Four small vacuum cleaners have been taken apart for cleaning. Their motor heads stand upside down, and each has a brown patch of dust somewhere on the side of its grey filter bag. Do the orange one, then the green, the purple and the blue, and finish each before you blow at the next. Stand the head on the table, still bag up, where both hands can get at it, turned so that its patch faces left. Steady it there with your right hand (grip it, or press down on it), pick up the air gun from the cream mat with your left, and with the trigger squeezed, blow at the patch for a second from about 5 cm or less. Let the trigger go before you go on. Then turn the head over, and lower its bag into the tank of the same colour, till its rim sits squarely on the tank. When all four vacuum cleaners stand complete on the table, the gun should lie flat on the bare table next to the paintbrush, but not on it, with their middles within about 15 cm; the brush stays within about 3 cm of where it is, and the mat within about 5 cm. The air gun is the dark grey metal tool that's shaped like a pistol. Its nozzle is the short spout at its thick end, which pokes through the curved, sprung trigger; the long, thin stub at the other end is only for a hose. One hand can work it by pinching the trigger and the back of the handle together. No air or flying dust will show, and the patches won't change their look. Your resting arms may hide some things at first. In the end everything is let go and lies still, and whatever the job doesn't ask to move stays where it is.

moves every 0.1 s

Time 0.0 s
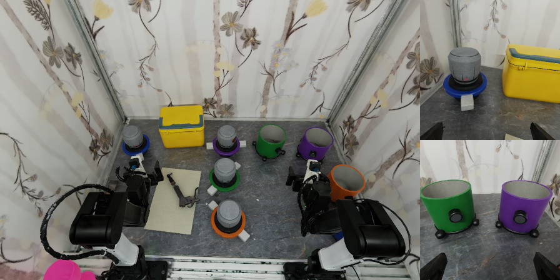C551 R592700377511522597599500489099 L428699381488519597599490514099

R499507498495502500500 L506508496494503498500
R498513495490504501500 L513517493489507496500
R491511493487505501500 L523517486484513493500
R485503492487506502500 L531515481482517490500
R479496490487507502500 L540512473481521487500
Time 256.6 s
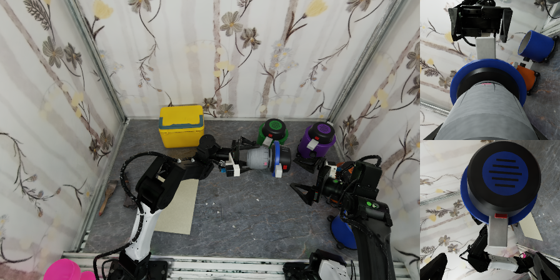C551 R564658347425528559506593464098 L542672372598493482500593464088

L500486503506499494490
L500488503506499494490
L500492502504499496490
L500496502502499497490
hold
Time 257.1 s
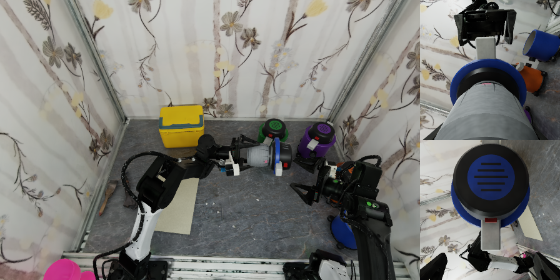C551 R564658347425528559506593464098 L542669372598489482505595469088

hold
hold
hold
hold
hold
hold
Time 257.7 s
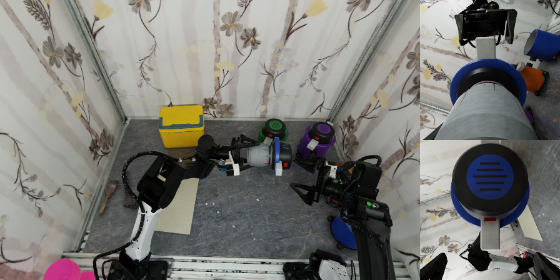C551 R564658347425528560506593464098 L542669373598488482506595470088

hold
hold
hold
hold
R498499505501501500482
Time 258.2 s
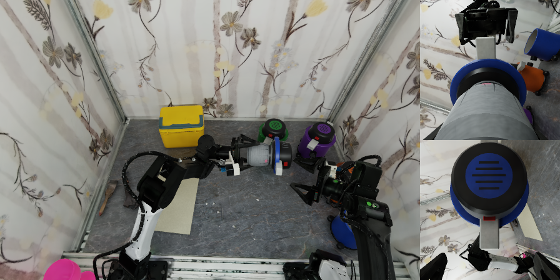C551 R563658347425528559506593464094 L542669373598488483506595469088

R496498510502502500482
R488502515501502500490
R483508519500503501500
R482515519497503501500
R485517520496505502500
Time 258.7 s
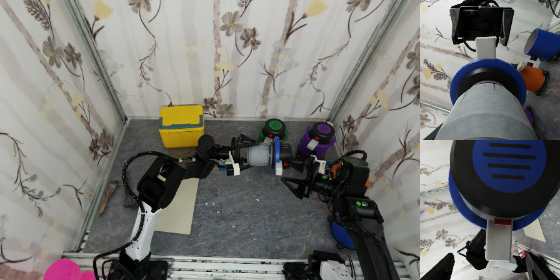C551 R555657350421525556509595469081 L542669373598488483506595469088

R491515518495505501500
R494516514495505501500
R500513511496505500500
R503513508496505500500
R504513506496505500500
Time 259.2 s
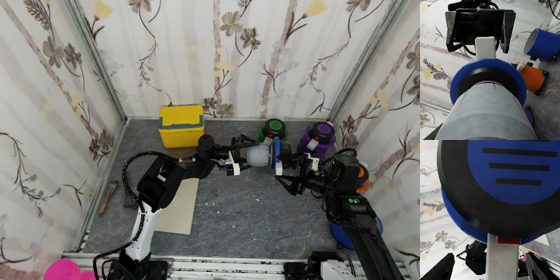C551 R552658353421525556508595469081 L542669373598489483506595469088

R504513505495505500500
R504514504495504500500
R503513504495504500500
R503511503496503500500
R502507502497502500500
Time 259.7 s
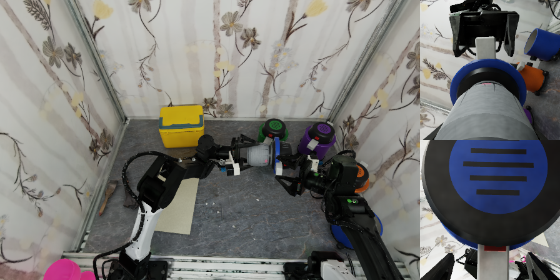C551 R553661354423527558507594465081 L542669373598489483506595469088

R501503501
hold
hold
hold
R500501500500500500460
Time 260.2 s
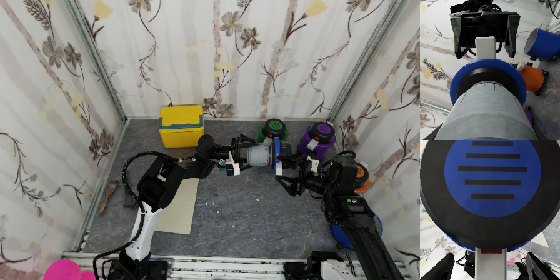C551 R553661354424528558507593464081 L542669373598489483506595469088

R500501500500500500460
R500501500500500500460
R500500500500500500470
R500499500501500500480
R500499500500500500483
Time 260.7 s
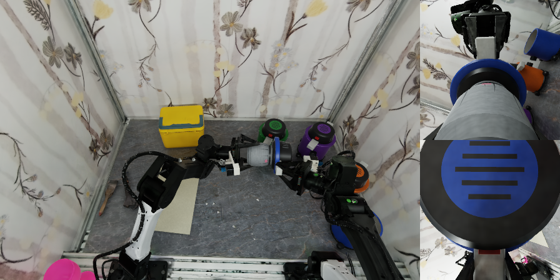C551 R553661354424528558507593464030 L542669373598489483506595469088

R500499500500500500483
R500499500500500500483
R499490501505499500490 L500509499497501503514
R499481501510498500490 L501519498494502505512
R498472501515497499490 L501528498491503507511
R497461501522496498490 L500538496488504510500
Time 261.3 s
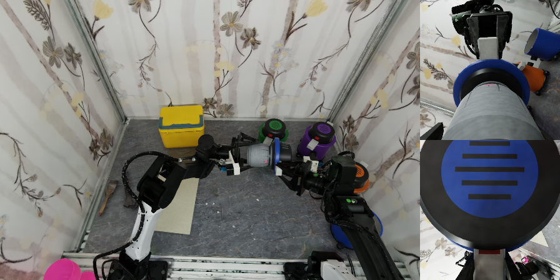C551 R553662354424528558506593463030 L542669373598488483506595469098

R497461501522496498490 L500538496488504510500
R497461501522496498490 L500537496488504510500
R497463500521496498490 L489533494490506508500
R497463500521496498490 L479531493491507507500
R497462500521496498490 L457538505485503508500
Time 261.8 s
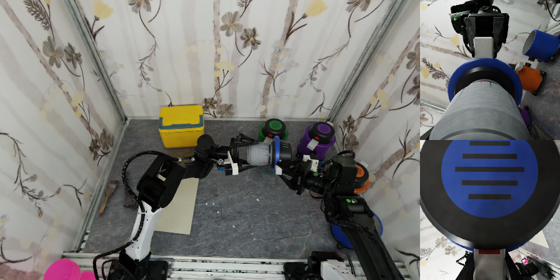C551 R553661354423527558507593465030 L541670373598489482505595468099

R497461500521496498490 L440545516479499509500
R498460500522496498490 L445555528469492511500
R498458501523497498490 L458559534461488512500
R501466498518498496490 L482548521467492509500
R505474496513500494490 L497541509473495507500
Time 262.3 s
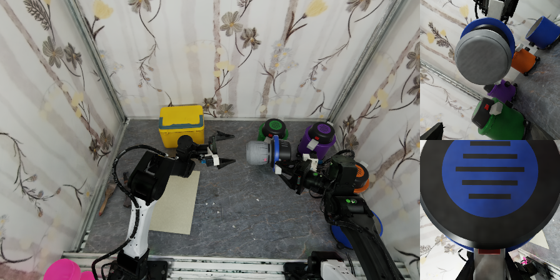C551 R552660354423526558508594468030 L521680387600492499507584446099

R511478493510503489490 L501533501480499505500
R517479491507506486490 L501527498485500505500
R522477489507508483490 L501524495489501504500
R525478487506509481490 L502522494491501504500
R528481484503509479490 L502520494492502504500
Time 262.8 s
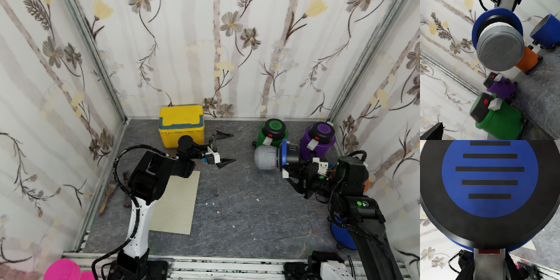C551 R559661350434541563518590460030 L521681389600492503509581442099

R529484482501509477490 L501518494493502503500
R533486479499509475490 L501516494493502503500
R535488476497509473490 L502514494494502503500
R540488473495510471490 L502512493495502502500
R543488470494510469490 L502510493496502502500
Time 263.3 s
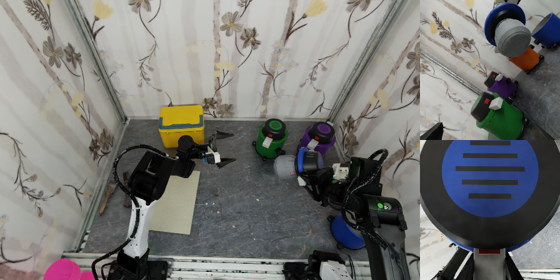C551 R572660342458564564535577446030 L521680389600491504510581442099

R549488467491510467490 L501508494497502502500
R552490465489510465490 L501507494497502502500
R556489462487510463490 L502506494497502501500
R557488460486510462490 L502504493498502501500
R559487460484510463490 L502502494499502501500
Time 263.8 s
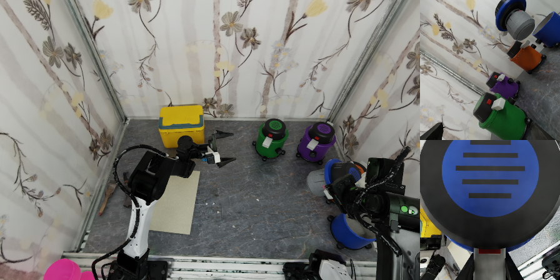C551 R590658329497584554550548428030 L521679389599490505511582444099

R561486461484510463490 L502502494
R558489463484509466490 L502501494499502501500
R554493465485508468490 L502500494
R544494469486507474490 L502501493
R536495473487506478490 L502502493
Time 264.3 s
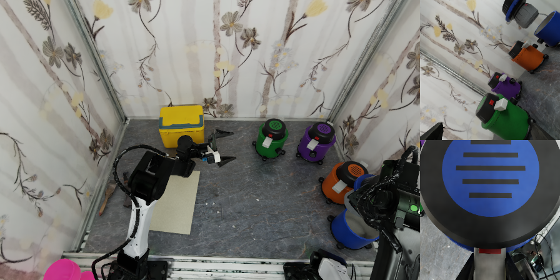C551 R608658317531589534551515415030 L521678390599489505512583445099

R526497478490504484490 L502502493498502501500
R520498482492504488490 L502503493498502501500
R514496487495503491490 L502503493498502502500
R510494492498502492490 L501504494497502502500
R509493495500501493490 L501504494497502502500
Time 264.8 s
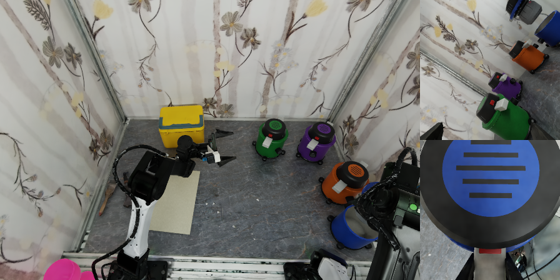C551 R612659313537589525550504413030 L521678390599489505512583446099

R508493495500501493490 L501504494498502502500
R508492497500501494490 L501504495498502501500
R508492497501502494490 L501503496
R507492498501502495490 L501502497
R505493499502501496490 L501501498
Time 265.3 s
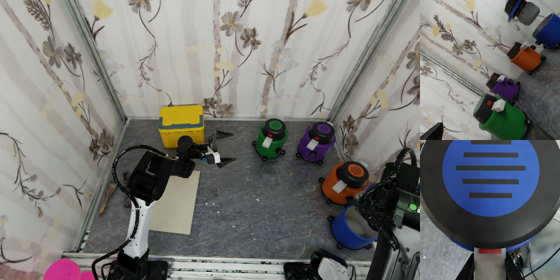C551 R613660312540589523549501413030 L521679389599490504511582444099

R504493500502501497490
R502494501502501498490
R501495502
R501496502
R500498502
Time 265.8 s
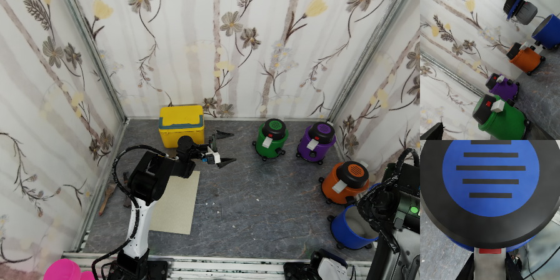C551 R614658311543587524549500413030 L521679388599490503510582443099

hold
hold
hold
hold
R500504503502500500490
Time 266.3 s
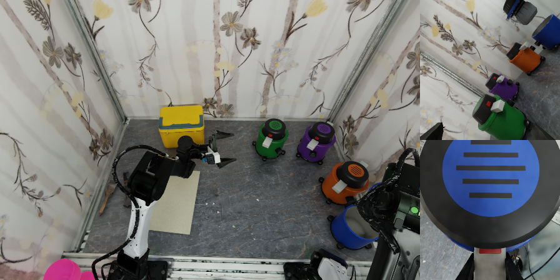C551 R614657312543587524548501412030 L521679388599490503510582443099

R501508505
R500520505502499499490
R499533505
R498541504
R500542504500499501490
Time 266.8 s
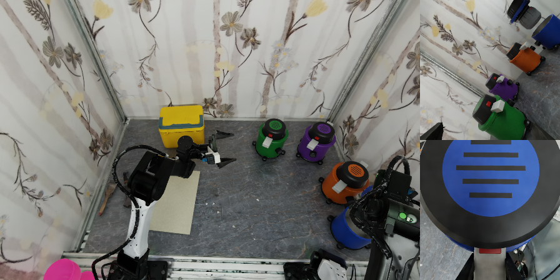C551 R614667313543586526549502413030 L521679388599490503510582443099

R502542504
R502543505
R501543505
R501542504
R501537503
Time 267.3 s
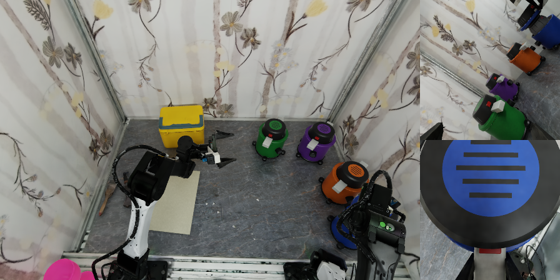C551 R614682313543586526549502413030 L521679388599490503510582444099

R500532502500499500490
R500525502
R500521502
R500518501
R500517501
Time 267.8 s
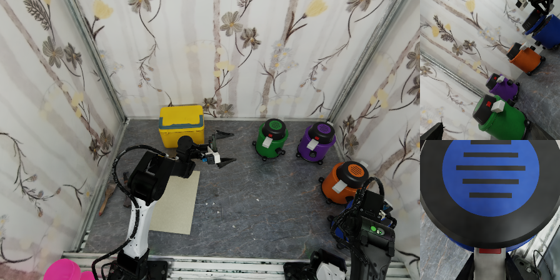C551 R614691313543586527549503413030 L521679388599490503510582444099

R499516500
R499517500
R499516499
R499516498
R498514498
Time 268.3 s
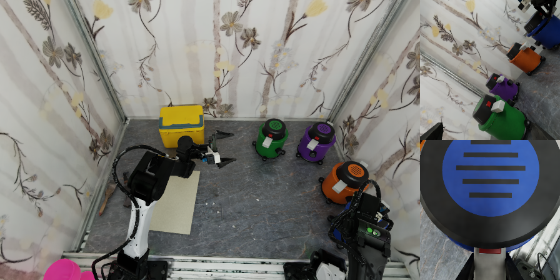C551 R614694313544586527549503413030 L521679388599490503510582444099

R498513498498499501490
R498511498
R499510498
R499509498
R498509498
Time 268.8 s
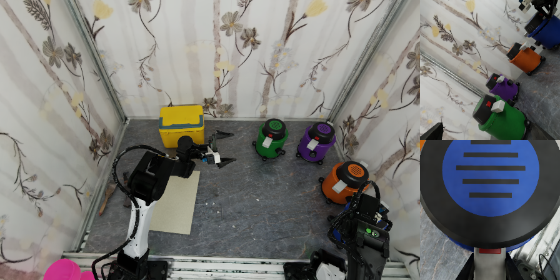C551 R614695314544586527549503413030 L521679388599490503510582444099

R498509498497499501490
R498509497497499501490
R498508497
R498506498
R498506498
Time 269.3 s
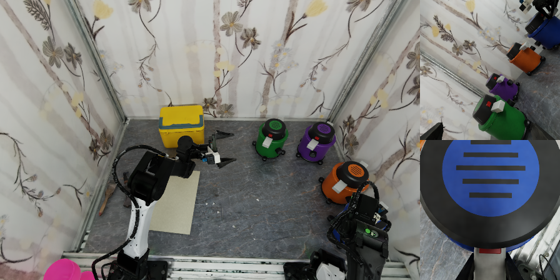C551 R614696313544586527549502413030 L521679388599490503510582444099

R498505498
R498504498
R497504498
R497504498
R497504498
R497504498
R497504498
R497503498
R496503499
R496503499
R495506496497499503540
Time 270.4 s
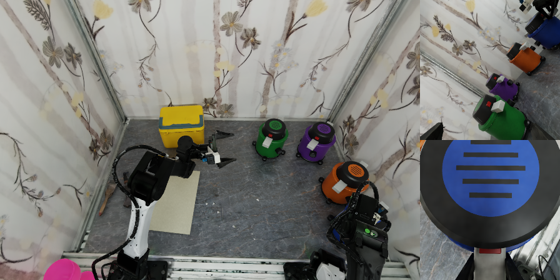C551 R615696313545585527549502413030 L521679388599490503510582444099

R494509494496499504540
R493509492495499505540
R494506492495500504531
R496502493496500502524
R498501494497501501509
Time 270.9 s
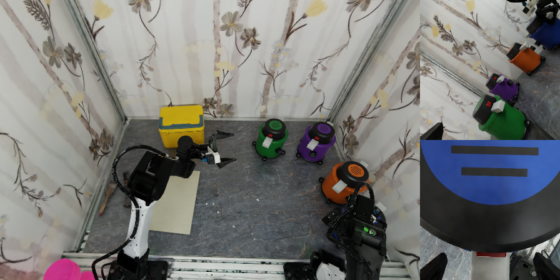C551 R612700312539589523551500414098 L521679388599490503510582444099

R496493487496504501500
R495486480495506500500
R493463484497505498500
R493440492501503494500
R500431511501502494500
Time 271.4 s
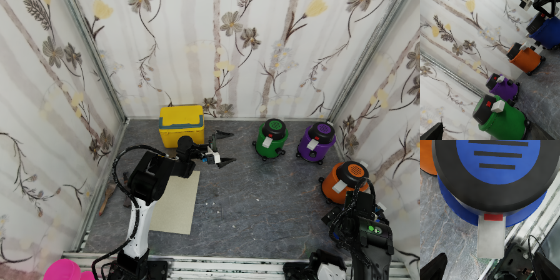C551 R608690311537590523555499416098 L521679388599490503510582444099

R507437523497502495500
R517445534498505494500
R521448542503505492500
R518457532506505492500
R514465522506504493500
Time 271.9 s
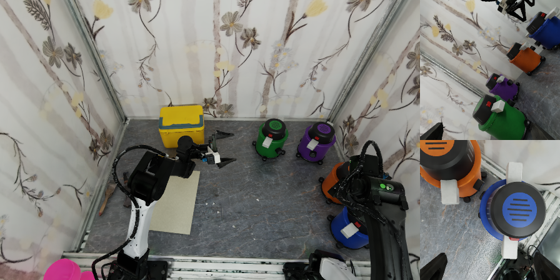C551 R612673326539590520554495416098 L521679388599490503510582444099

R510476509505504494500
R507482503503504495500
R506486499503503495500
R506486499503503495500
R506486498503503495500
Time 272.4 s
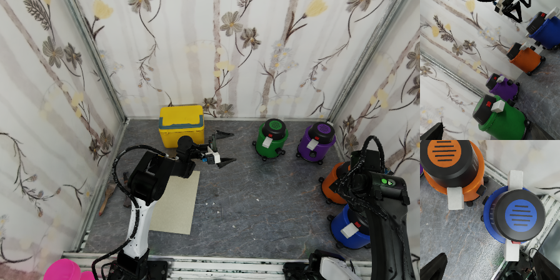C551 R613672328540589521554496416098 L521679388599490503510582444099

R506486498503503495500
R505488498503503496500
R503493498502503498500
R502497497
hold
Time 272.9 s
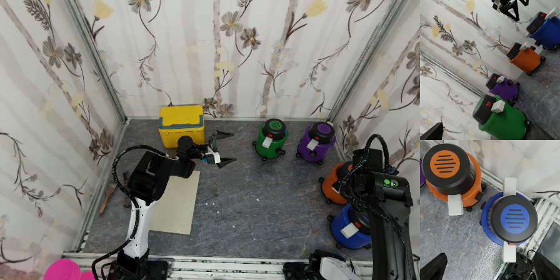C551 R614668327544587522551496414098 L521679388599490503510582444099

hold
hold
hold
hold
hold
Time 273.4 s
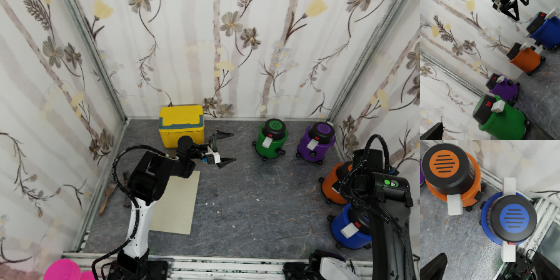C551 R614668327544587522551496414098 L521679388599490503510582444099

hold
hold
hold
hold
hold
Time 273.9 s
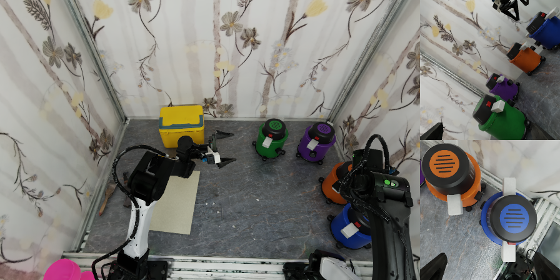C551 R614668327544587522551496414098 L521679388599490503510582444099

hold
hold
hold
hold
hold
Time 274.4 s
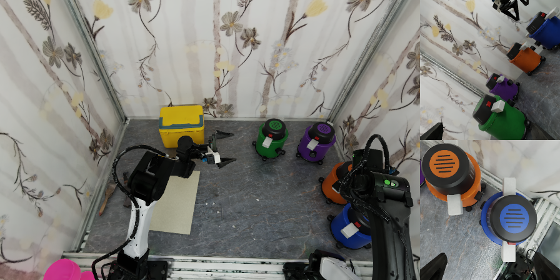C551 R614668327544587522551496414098 L521679388599490503510582444099

done
